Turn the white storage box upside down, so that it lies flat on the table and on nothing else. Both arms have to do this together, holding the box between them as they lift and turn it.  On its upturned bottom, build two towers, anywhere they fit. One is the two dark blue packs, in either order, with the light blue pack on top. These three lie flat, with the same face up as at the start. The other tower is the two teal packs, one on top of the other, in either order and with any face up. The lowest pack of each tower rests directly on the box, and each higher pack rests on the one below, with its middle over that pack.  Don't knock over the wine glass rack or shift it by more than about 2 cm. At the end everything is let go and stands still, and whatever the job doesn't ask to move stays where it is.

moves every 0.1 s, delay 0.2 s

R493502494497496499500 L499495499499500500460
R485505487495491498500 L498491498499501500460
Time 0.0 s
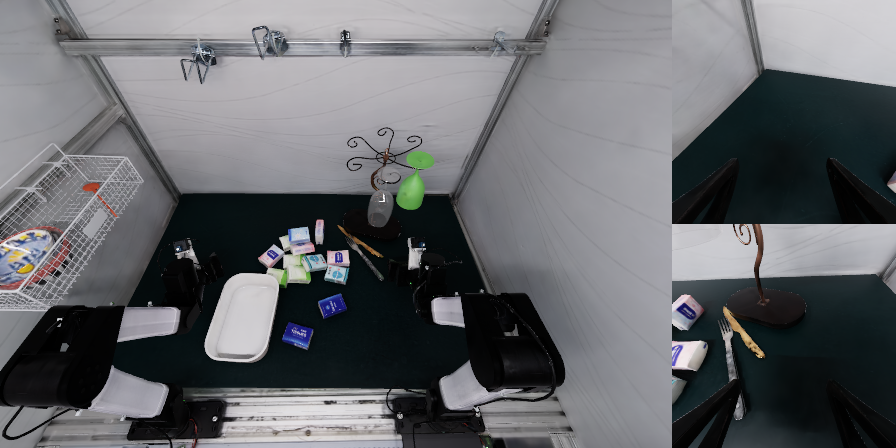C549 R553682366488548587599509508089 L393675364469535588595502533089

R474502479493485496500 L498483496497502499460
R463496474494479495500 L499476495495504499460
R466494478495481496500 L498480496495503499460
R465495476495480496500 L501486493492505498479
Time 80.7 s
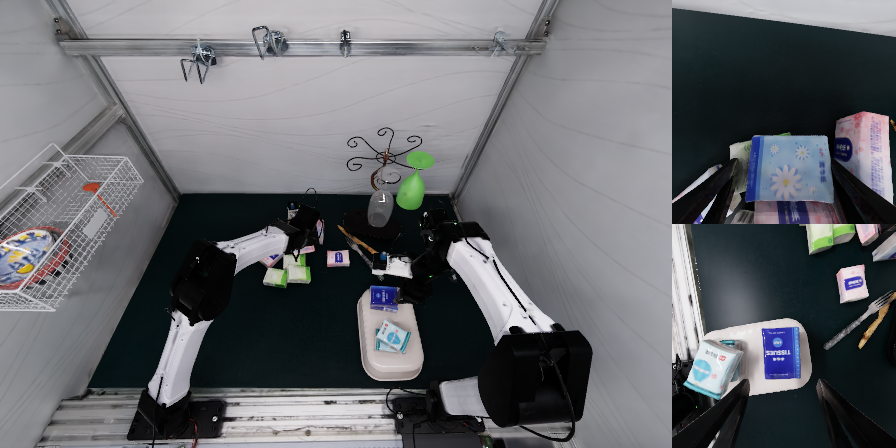C549 R540659331458591509518499598070 L464690396485573566598502520088

R538499497506509501500 L505501505
R537499498506508501500 L505500503
R538498500507509501500 L504501502500501500468
R538499500508509501500 L504501502500501500468
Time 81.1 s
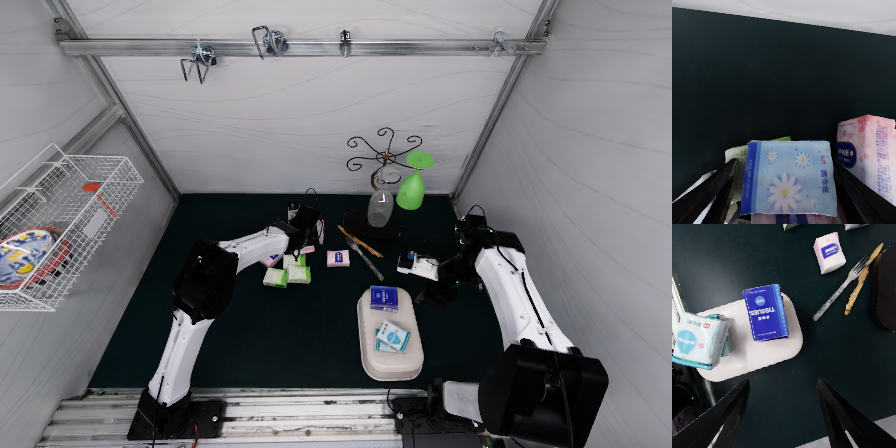C549 R555659330462590519533495594070 L464691397485573567598502520088

R537499500508509500500 L504501502500501500482
R538499501508509500500 L501496497498501501492
R538498502508510499500 L499490493496501503492
R535499502507509499500 L498486492495501503492
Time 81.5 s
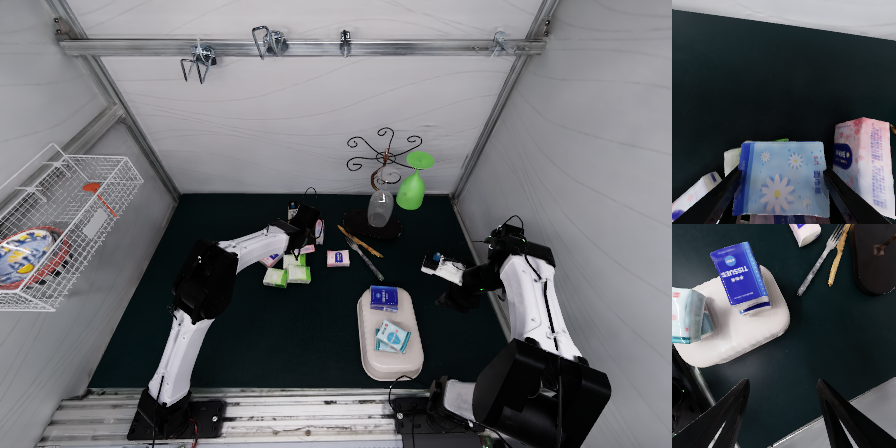C549 R569660329466590528546491588070 L465690397486573567598501520064

R526500501506507500500 L498472492495501503490
R519500501504505501500 L499460492496501502490
R514501501503504501500 L499451492497501502490
R508501502502502502500 L503445490499502501490
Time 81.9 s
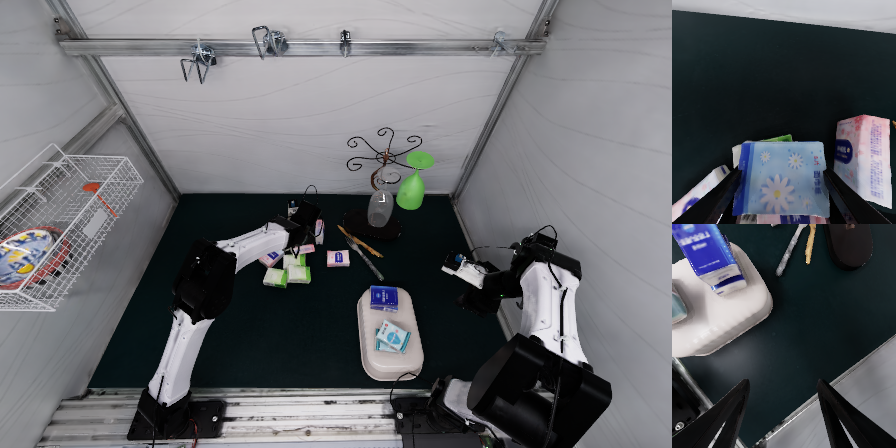C549 R580660328471589535556486581070 L464686396483575564598505519064

R503500503 L506441488
R500500504 L508439487501503499490
R500500504502499501500 L508452488501503499490
R500499504502499501500 L514459482501504499490
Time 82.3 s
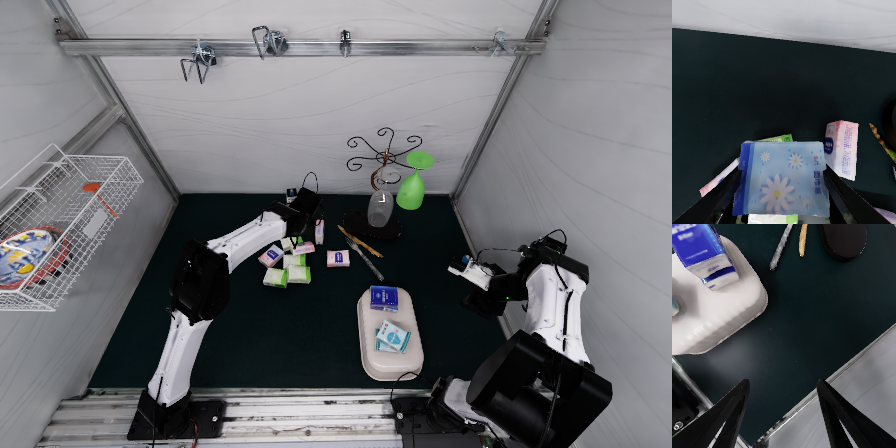C549 R582660328472589536558486580070 L465673396484575564598505519064

R500499504 L520462478501505499490
R500499503 L528459475502506498490
R500499503 L523461480503505497490
R500499503 L524464477504505497490
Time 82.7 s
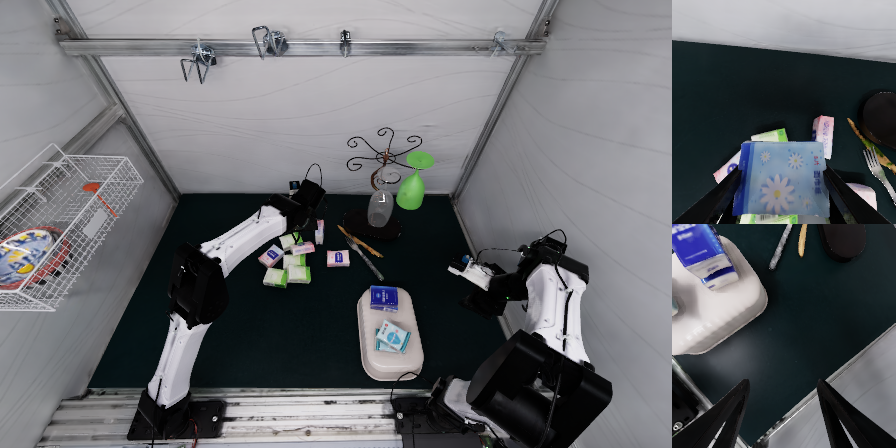C549 R582660328472589536558486580070 L470666392487576564599506514064

R500499503 L524470474504505497490
R500499503 L529474470504506497490
R500499503 L522480475503504498490
R500499503 L522485474503504498490
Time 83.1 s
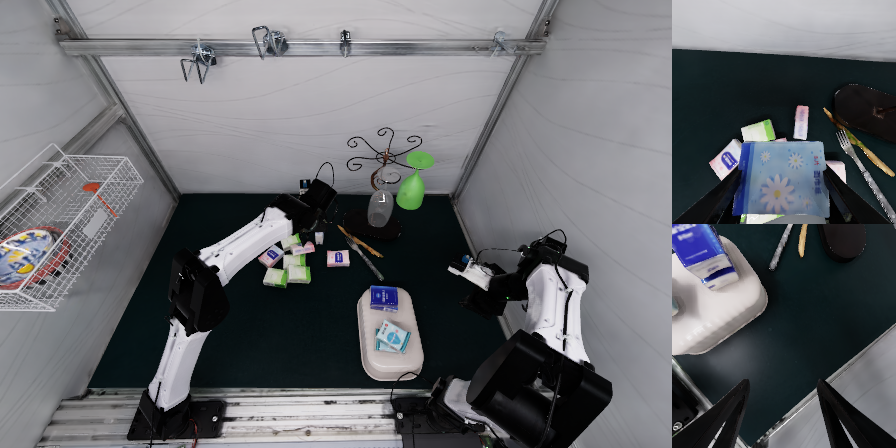C549 R582660328472589536558486580070 L479659385493574567600503507064

R500499502 L522488473502504498490
R500499502 L525488469502505499490
L520484477503504498490
L521484474503504498490
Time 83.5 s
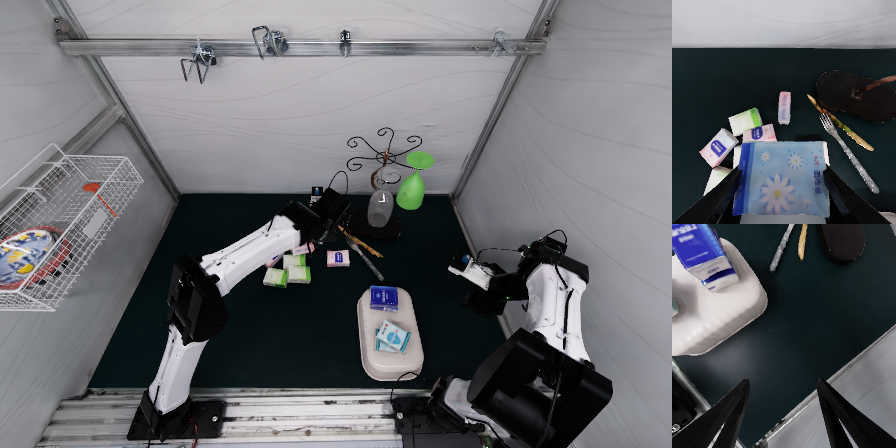C549 R582660328471588537558486580070 L488659377498575566600503500064

L521485472503504498490
L524486468503505499490
L518486476503504499490
L520487474502504499490
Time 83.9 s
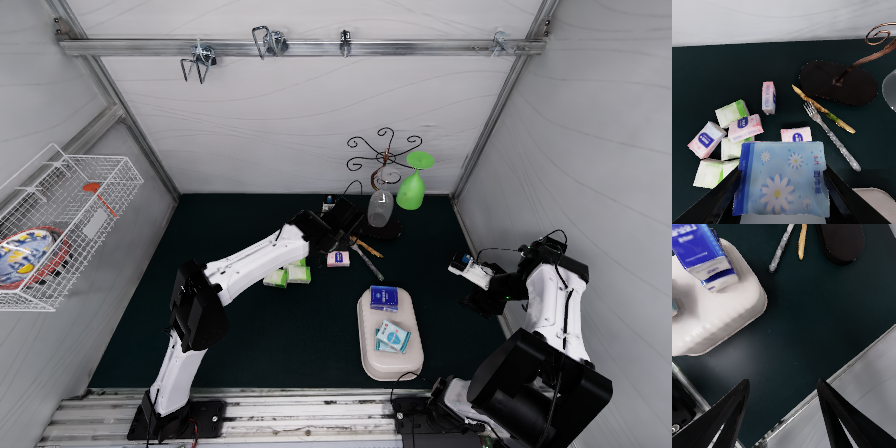C549 R582660329471588537558485580070 L496659369502575566600503494064

L520487473502504499490
L523487469502505499490
L517487476502504499490
L520487474502504499490
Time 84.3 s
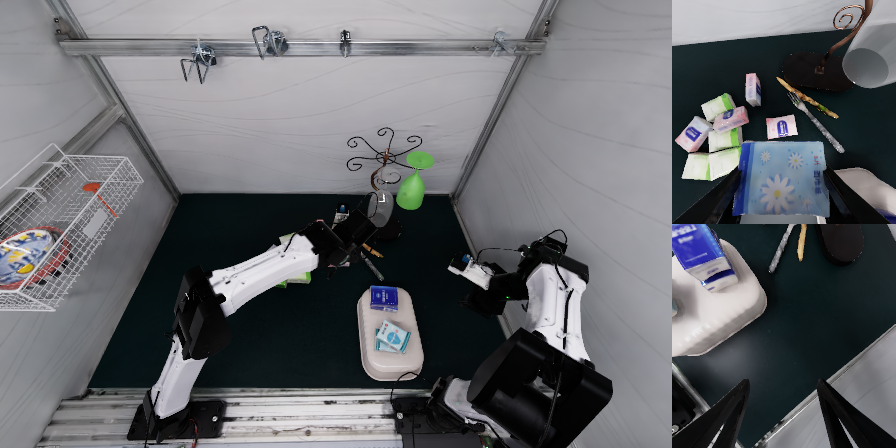C549 R582660329471588537558485580070 L504659361507575566599503487064

L520487474502504499490
L525487470502505499490
L530490466501506500490
L532495464501507501490
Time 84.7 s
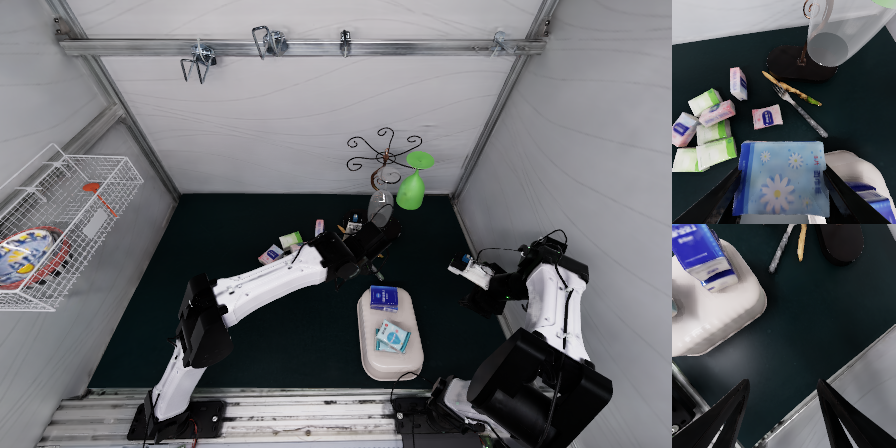C549 R582660329471588537558485580070 L512657353512574566598501480064

L530501466500506502490
L516506478500504503490
L518506480500503502490
L522504479501504501490
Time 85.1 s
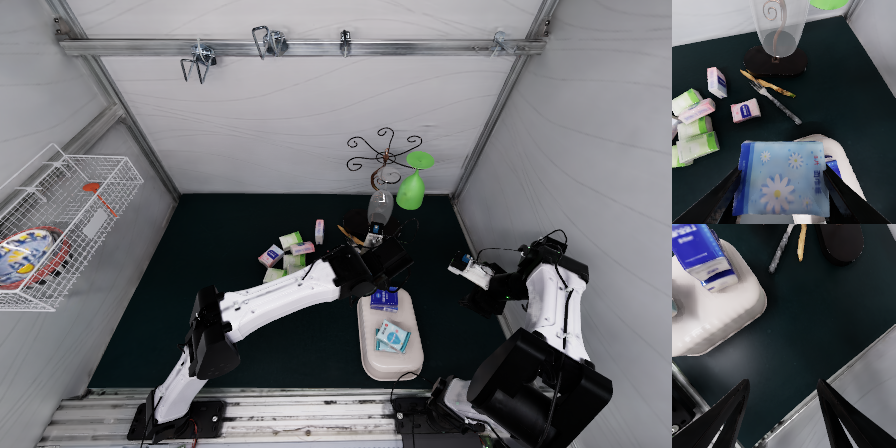C549 R582660329471588537558485580070 L524654341520573565596500471064

L528504476501505500490
L521505479501504501490
L516512483501503500490
L511516490501501499490
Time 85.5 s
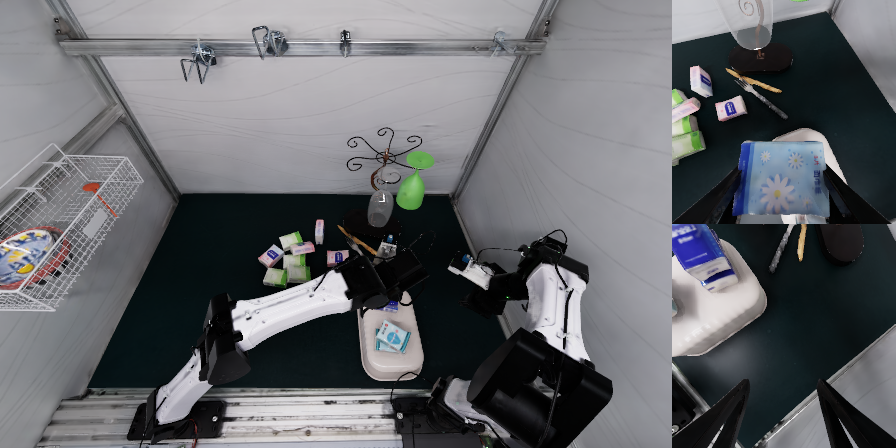C549 R582660329471588537558485580070 L532655335525573564594499465064

L510517494
L507516496
L506514497
L503517497
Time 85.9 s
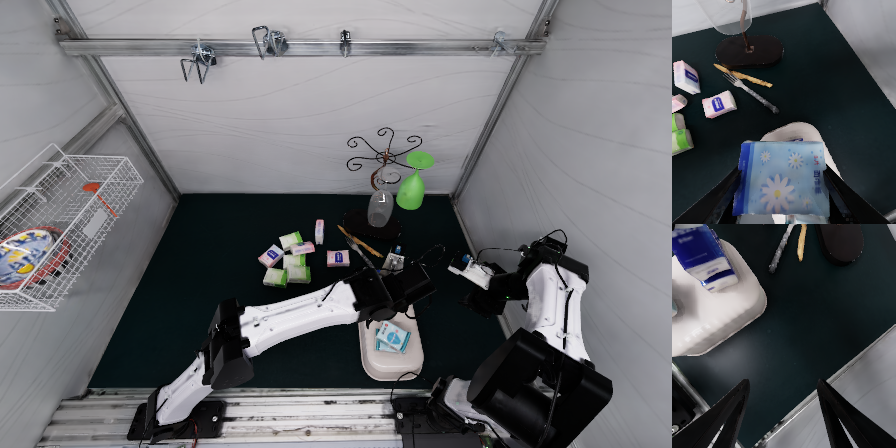C549 R582660329471588537558485580070 L534659333526573564593499464064

L502513497501500500490
L502507497
L502504497502500500490
L500505497
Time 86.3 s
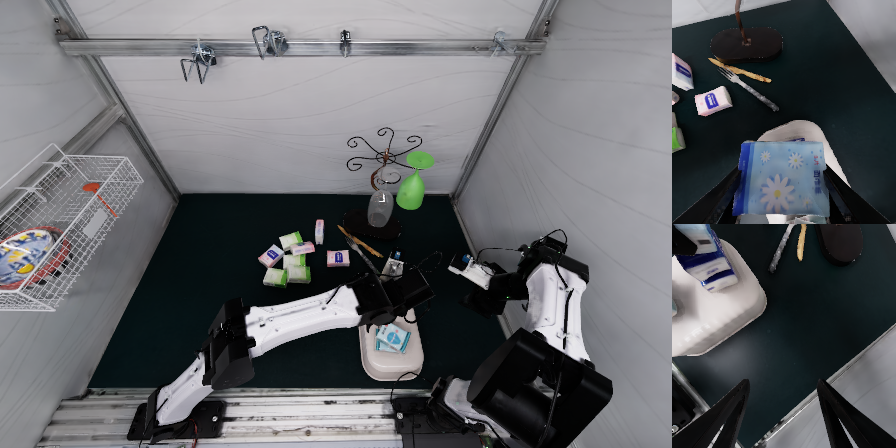C549 R582660329471588537558485580070 L534664332525574563593500464064

L499505496501500501490
L499504496
L500500497
L500499497
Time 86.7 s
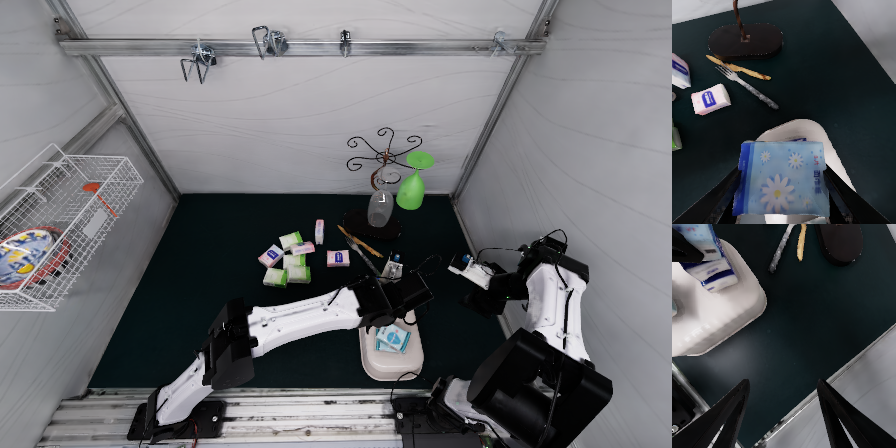C549 R582660329471588537558485580070 L533667332524574563593501464064

L500499497
L500499497
L500499497
L500499497
L500499497
L500497498
L500497499
L500496500
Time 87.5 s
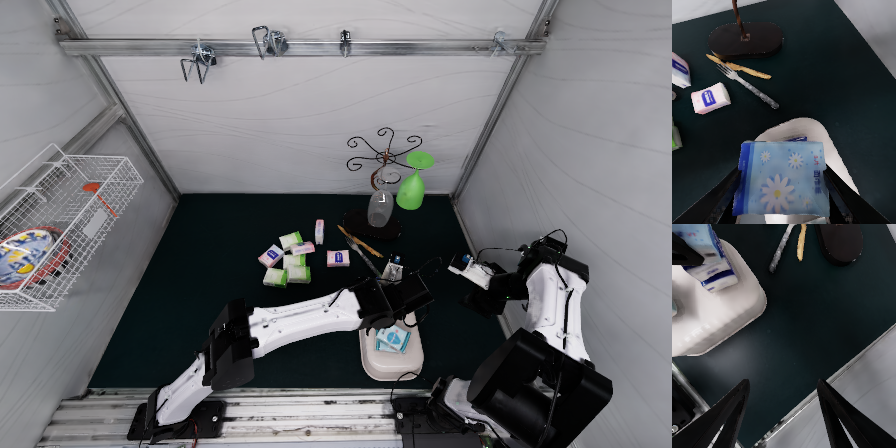C549 R582660329471588537558485580070 L533667332523574563593502464064

L500497500
L500496500
L500496499
L500497500
L500496500
L500497500
L500497500
L500497500
L500497500
L500497500
L499497500
L500497500
L500497500
L500497499
L500497500
L500497500500500499525
L499497500500500499525
L499497500500500499517
L499497500
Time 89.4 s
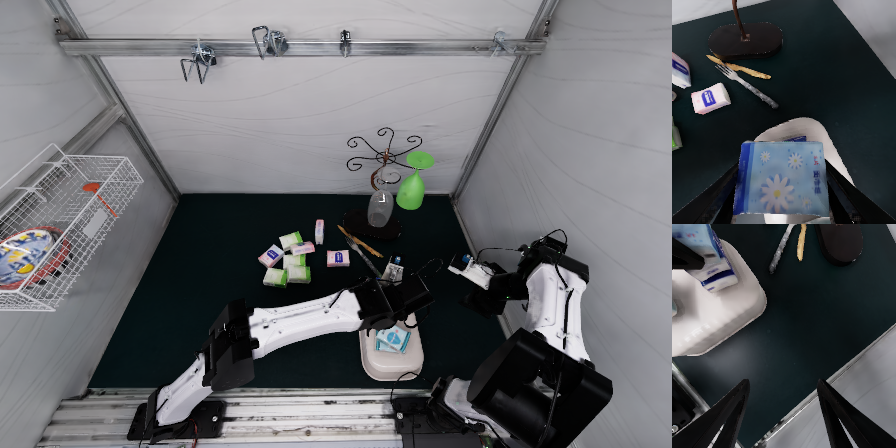C549 R582660329471588537558485580070 L534667332524574564593502464087

L500495500
L500494500
L493481495499499502500
L486467491498499505500
L484447487500499502500
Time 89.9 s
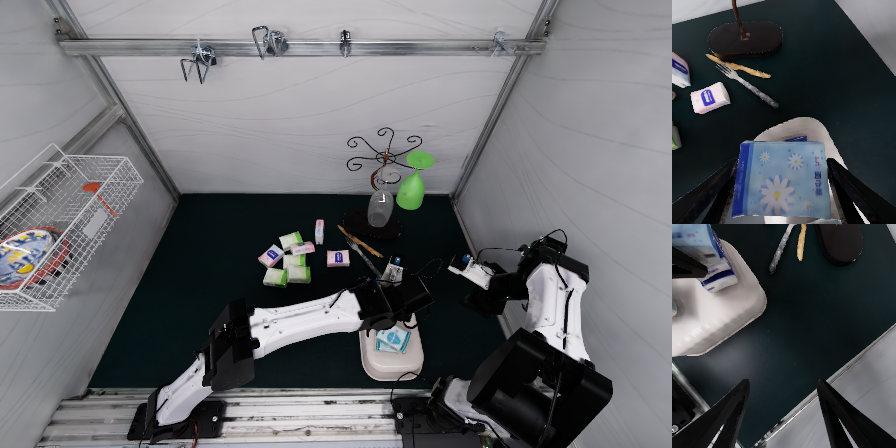C549 R582660329471588537558485580070 L533668331523574563593502464088

L484437485501499499500
L476453484500499499500
L474465486500499498500
L472478488500499498500
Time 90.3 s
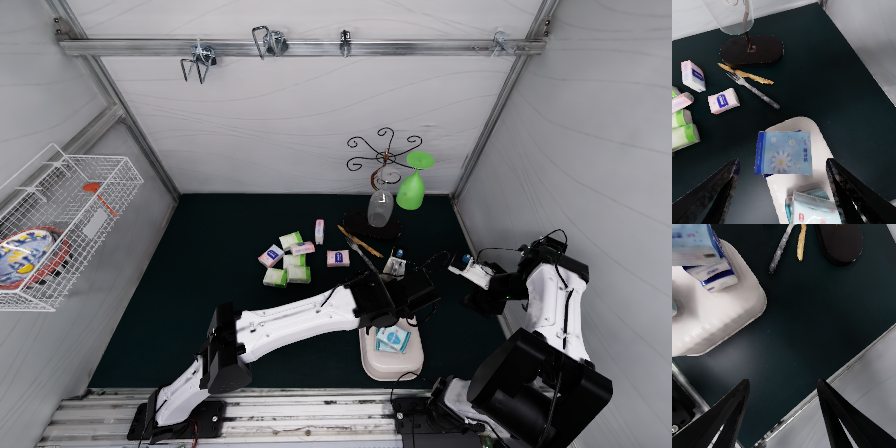C549 R582660329471588537558485580070 L532652328524573564593501464088

L481488493
L489493495
L493496496
L491497495500500500500
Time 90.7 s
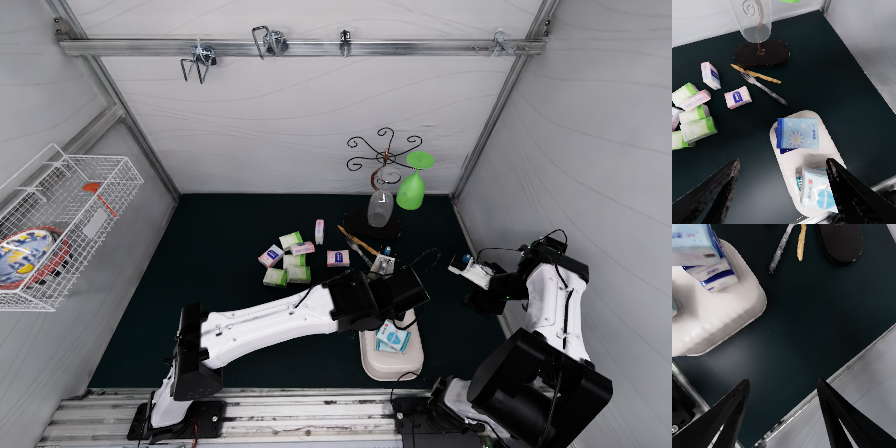C549 R582660329471588537558485580070 L524647325524573564593500464088

L491493496
L491490496
L490491496
L491492497500500499500
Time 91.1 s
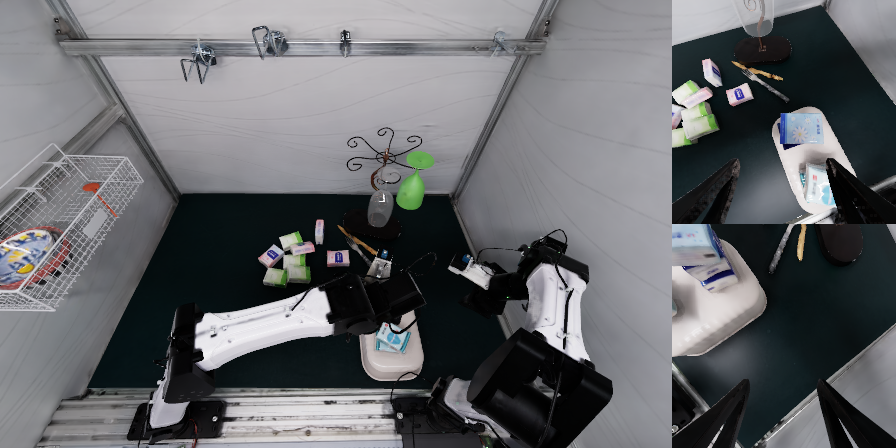C549 R582660329471588537558485580070 L522649323523574564593502464088

L495492498
L497494499
L497495499
L498495499
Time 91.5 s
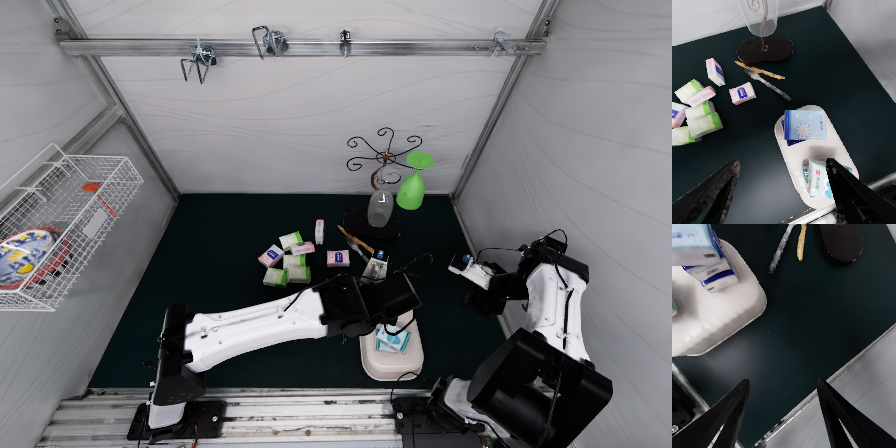C549 R582660329471588537558485580070 L520648323523573564593502464088

L498495499
L498494499
L498494499
L498494499
L498494499
L498494499
L498494499
L498495499
L498497499
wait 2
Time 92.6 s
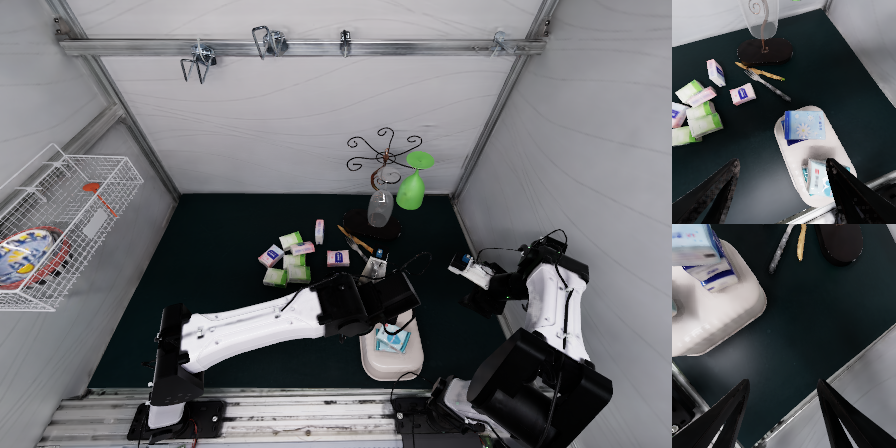C549 R582660329471588537558485580070 L520646323524573564593500464088

L499502499
L499502500
L499502499
L499502499
L499502500
L499502500
L499502500
L499502500
L499502500
L499502500
L499502500
L500502500
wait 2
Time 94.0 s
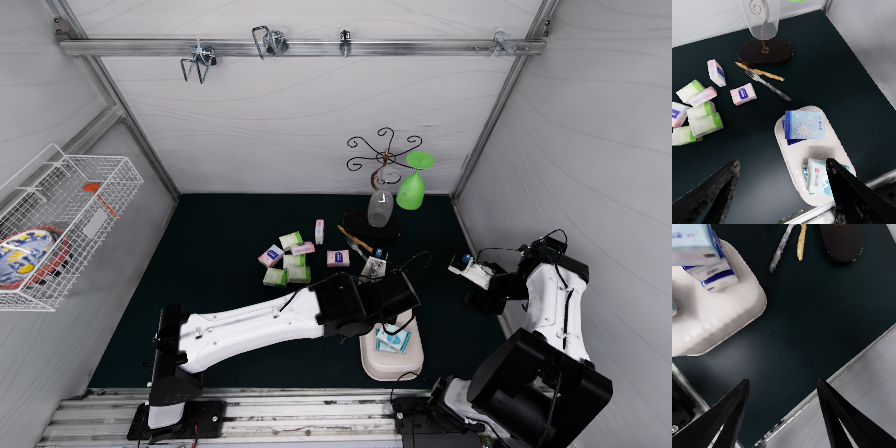C549 R582660329471588537558485580070 L519646322524573564593501464088

hold
hold
hold
hold
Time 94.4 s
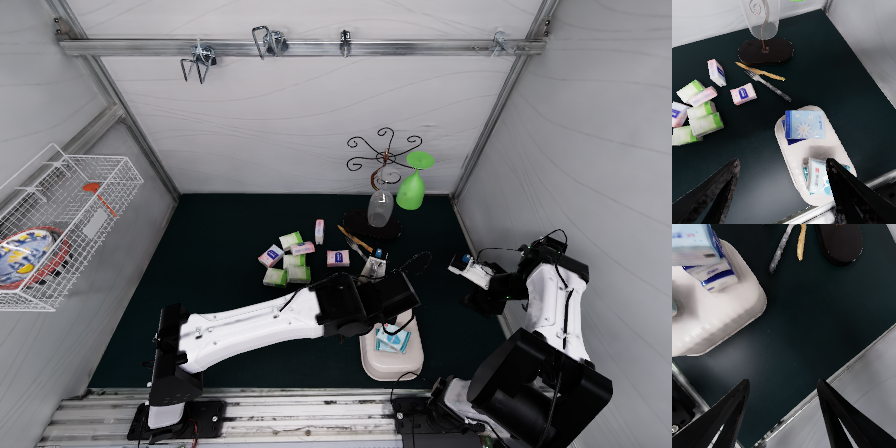C549 R582660329471588537558485580070 L519646322524573564593501464088

hold
hold
hold
hold
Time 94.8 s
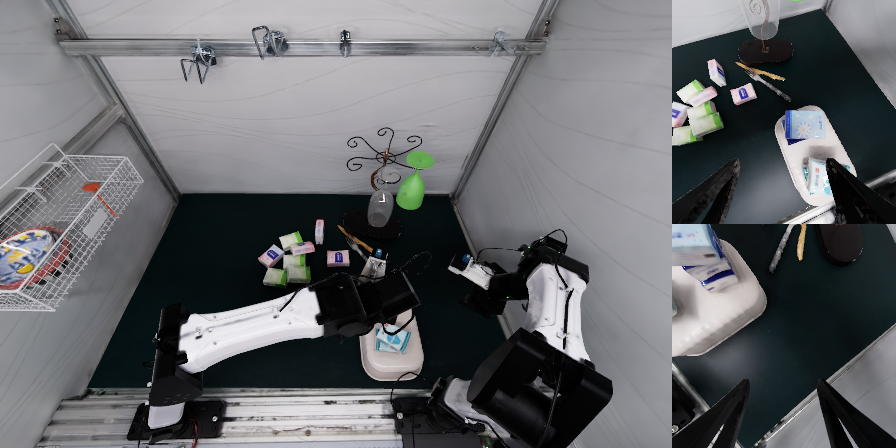C549 R582660329471588537558485580070 L519646322524573564593501464088

done
